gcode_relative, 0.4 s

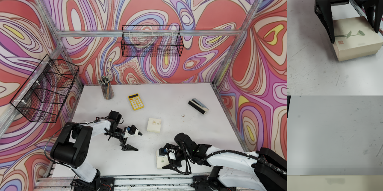R 116 -59 37, 2 71 -70, 100 -2 1, 86. L 197 82 88, -24 -88 -40, -97 26 0, 90. Camera -116 48 845, 66 0 -75, -2 -100 -1

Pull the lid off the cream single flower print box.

T1 G91 G1 X1.4 Y0.2 Z3.3 A0.5 B-0.4 C-0.1 S83.0
T2 G91 G1 X0.0 Y0.0 Z0.0 A0.0 B0.0 C0.0 S91.4
